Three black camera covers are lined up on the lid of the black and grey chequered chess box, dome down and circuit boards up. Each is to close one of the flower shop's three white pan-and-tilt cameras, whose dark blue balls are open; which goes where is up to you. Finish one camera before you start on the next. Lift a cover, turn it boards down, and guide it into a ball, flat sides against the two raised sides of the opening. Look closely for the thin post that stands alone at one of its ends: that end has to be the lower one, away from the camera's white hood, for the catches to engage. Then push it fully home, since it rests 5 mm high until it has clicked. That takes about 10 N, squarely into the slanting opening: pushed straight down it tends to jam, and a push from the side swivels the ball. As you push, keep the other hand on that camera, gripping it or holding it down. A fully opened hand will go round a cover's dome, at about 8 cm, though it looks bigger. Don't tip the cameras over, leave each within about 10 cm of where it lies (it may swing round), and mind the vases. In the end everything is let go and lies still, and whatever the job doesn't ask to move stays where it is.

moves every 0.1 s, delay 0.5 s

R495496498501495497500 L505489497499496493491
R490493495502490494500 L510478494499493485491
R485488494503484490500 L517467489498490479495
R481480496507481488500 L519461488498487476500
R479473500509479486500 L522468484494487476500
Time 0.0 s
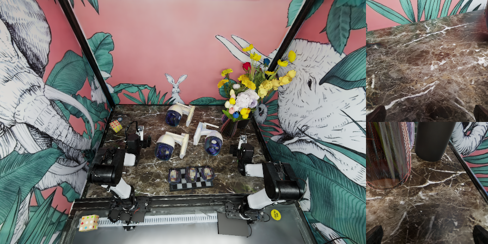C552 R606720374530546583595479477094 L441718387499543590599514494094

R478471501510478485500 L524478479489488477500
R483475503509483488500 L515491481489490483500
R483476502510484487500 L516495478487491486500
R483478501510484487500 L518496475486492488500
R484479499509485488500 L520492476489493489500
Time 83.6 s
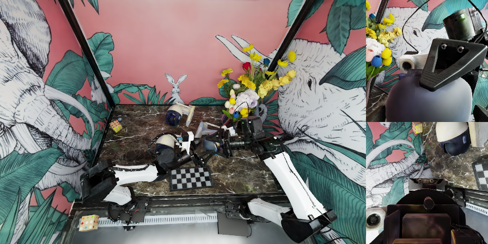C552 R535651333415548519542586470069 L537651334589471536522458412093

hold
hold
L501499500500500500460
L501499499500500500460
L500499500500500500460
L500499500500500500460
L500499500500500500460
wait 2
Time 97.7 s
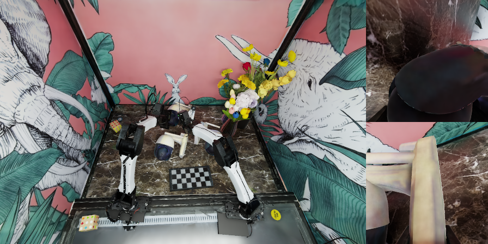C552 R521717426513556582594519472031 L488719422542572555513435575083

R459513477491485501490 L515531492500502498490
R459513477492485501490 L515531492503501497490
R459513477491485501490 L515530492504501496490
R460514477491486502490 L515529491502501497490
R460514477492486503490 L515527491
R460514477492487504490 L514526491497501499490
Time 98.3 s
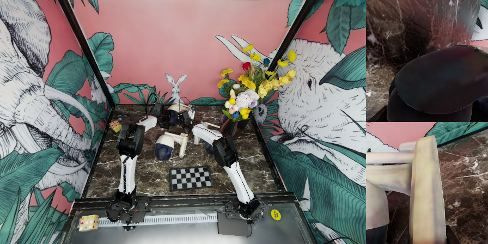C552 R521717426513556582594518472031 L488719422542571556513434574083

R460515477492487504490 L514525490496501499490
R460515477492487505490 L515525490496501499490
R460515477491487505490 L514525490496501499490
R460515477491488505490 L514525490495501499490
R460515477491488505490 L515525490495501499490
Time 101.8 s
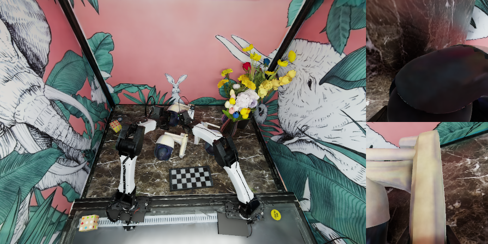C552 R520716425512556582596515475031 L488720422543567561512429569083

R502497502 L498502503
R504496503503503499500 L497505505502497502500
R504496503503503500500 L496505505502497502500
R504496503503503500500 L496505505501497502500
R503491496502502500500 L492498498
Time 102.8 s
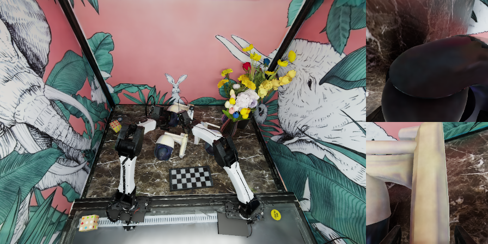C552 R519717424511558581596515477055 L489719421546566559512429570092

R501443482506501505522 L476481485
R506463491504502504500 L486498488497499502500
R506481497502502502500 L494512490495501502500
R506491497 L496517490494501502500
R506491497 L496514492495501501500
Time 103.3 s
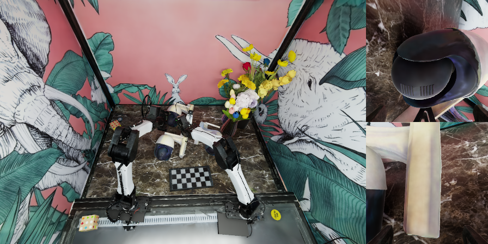C552 R517715413511560580597512478093 L483706414545563564511426566092

R506490498 L497512493495501501500
R505489499 L497510494496500501500
R504487500 L497507496
R503487501 L498505498
R502490501 L498502500
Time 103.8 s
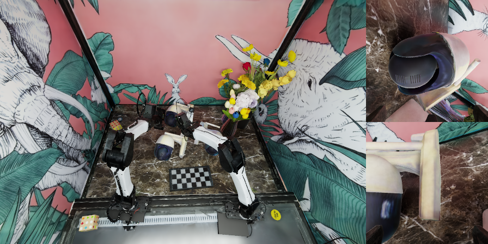C552 R517708412510557581596515478093 L480703413543563565511425565092

R501497500
R500502500
R500504500
R500504500
R499503500
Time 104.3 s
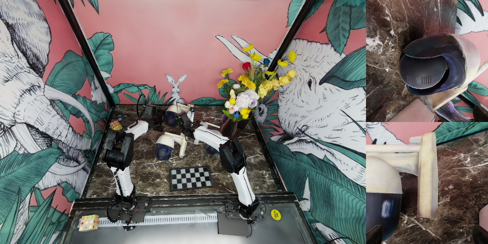C552 R518705411510557582596516477093 L479706411543566562512428568092

R499503500
R499503500
R500503501
R500503501
R500503501
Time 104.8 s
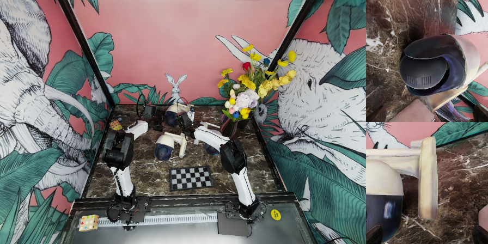C552 R518705411510557582596516477093 L479706411543566562512428568092

R499503500
R499502500
R499502500
R500502501
R500502501
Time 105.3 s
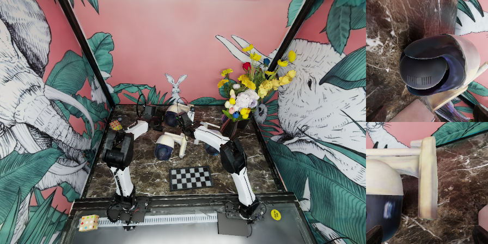C552 R518705411510557582596516477093 L479706411543566562512428568092

R499502500
R499502500
R499502500
R500502501
R500502501
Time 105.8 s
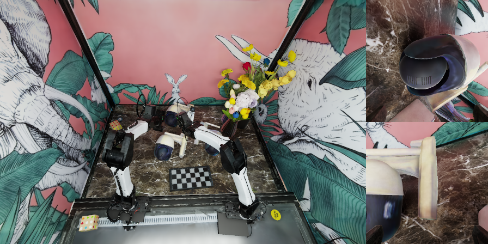C552 R518705411510557582596516477093 L479706411543566562512428568092

R500502500
R499502500
done
